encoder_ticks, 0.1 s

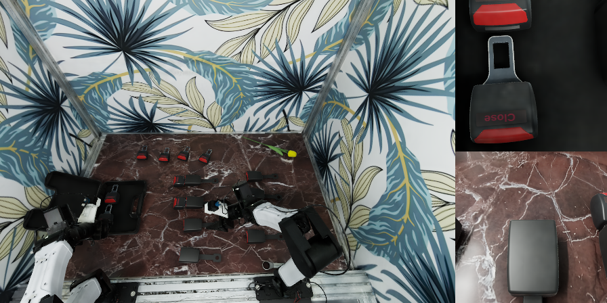R joints 26 91 37 0 -52 -49, 230 -44 73, -3 86 -50, 100 4 0, 65. L joints 29 55 27 -33 18 26, 225 367 70, 54 -5 -84, -5 -100 3, 64. Camera -74 -72 894, 61 -6 -79, -4 -100 4
2341,3082,2465,2053,1454,1493,65,2379,2674,2359,1672,2252,2345,64

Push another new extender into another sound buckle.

2341,3082,2465,2053,1454,1493,66,2408,2671,2349,1712,2248,2339,64
